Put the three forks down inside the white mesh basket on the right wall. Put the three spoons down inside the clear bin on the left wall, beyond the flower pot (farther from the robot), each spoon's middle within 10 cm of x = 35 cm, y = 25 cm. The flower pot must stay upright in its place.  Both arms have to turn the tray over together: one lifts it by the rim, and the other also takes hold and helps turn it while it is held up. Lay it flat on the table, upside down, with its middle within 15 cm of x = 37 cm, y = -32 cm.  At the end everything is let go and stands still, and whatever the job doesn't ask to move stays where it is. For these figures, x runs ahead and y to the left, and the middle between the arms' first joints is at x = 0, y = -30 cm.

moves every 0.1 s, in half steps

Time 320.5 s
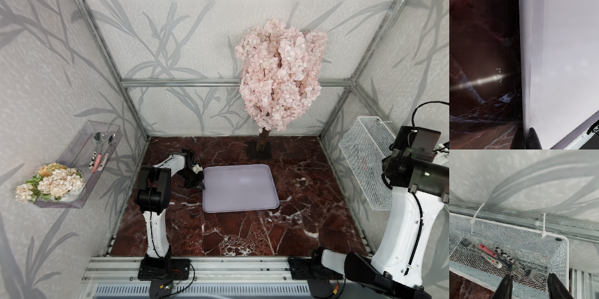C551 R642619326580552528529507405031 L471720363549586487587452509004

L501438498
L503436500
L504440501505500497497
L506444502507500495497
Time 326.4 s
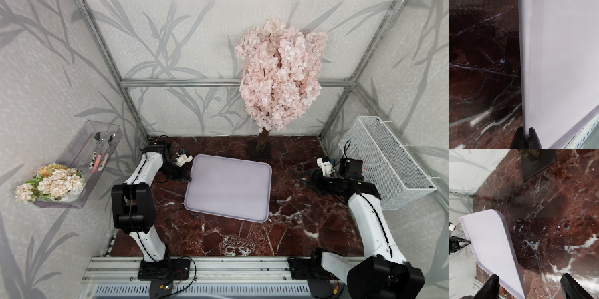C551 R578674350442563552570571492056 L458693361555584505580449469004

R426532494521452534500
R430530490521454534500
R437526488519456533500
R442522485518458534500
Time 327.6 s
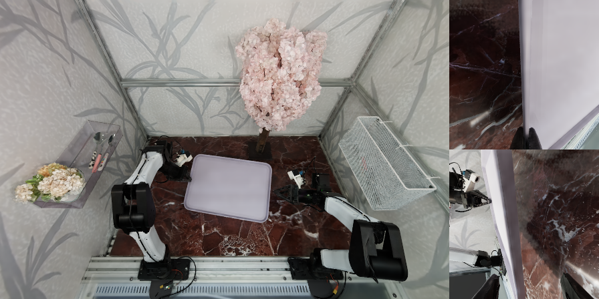C551 R554693344411537527543588521056 L458693361555584505580449469004

R454492511507494514500
R461492514506498511500
R467494517506500508500
R464500511503498505500
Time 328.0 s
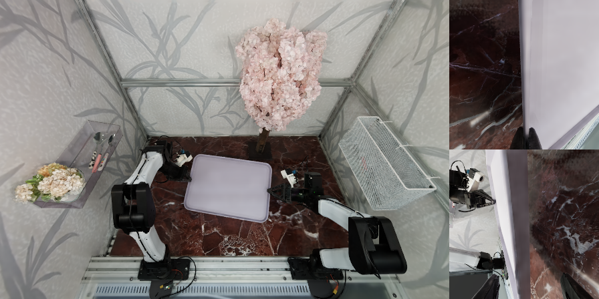C551 R548694346409533526539589523056 L458693361555584505580449469004

R474500509
R479500509
R482500506
R480502501
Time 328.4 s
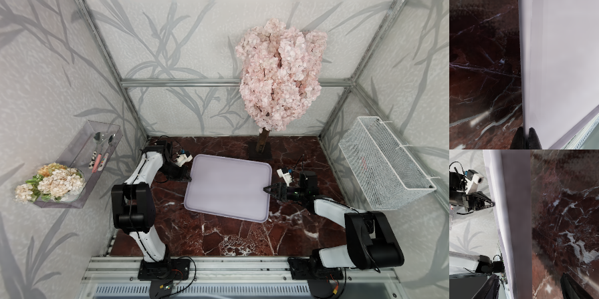C551 R544695348410533527539589523056 L458693361555584505580449469004

R482502500
R482504500
R482504500
R484502497
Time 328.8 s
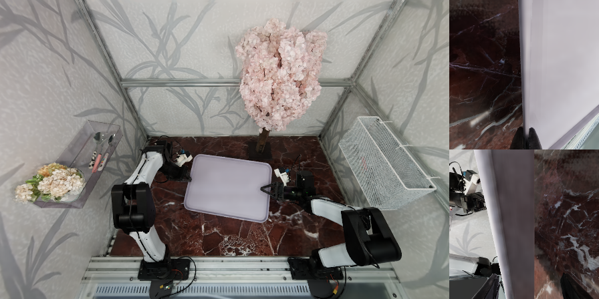C551 R541695349410533527539589523056 L458693361555584505580449469004

R491500495
R495500493
R498500493
R497502492
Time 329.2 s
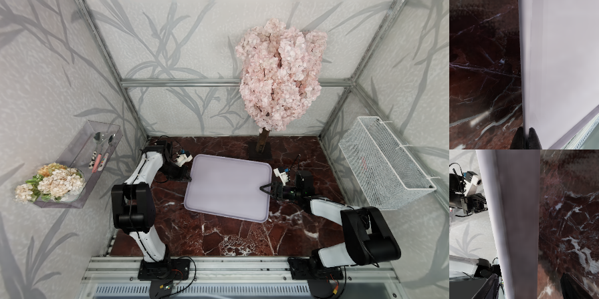C551 R541695350410533528539589523056 L458693361555584505580449469004

R498502490502496504460
R498502490500496503460
R497498492500496503463
R498498496499498502483
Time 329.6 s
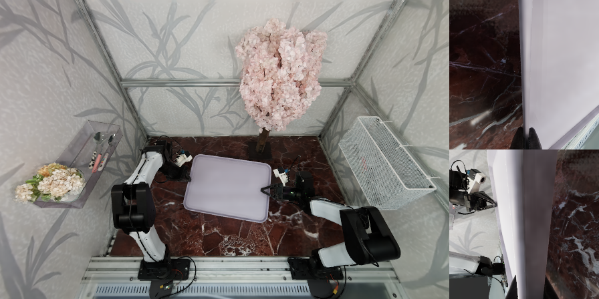C551 R540695349408530526537589525012 L457693361554584505580450469004

R500502497497500500488
R503508500497502497489 L504498501
R503508500497502497489 L504500501
R503508500
R503508500
R503508500
R501508498
R501508498
R501506498
R501506498
R501506498
R501504498
R501504498
R501504498
R501504498
R501504498
R501504498
R501504498
R501504498
R501504498
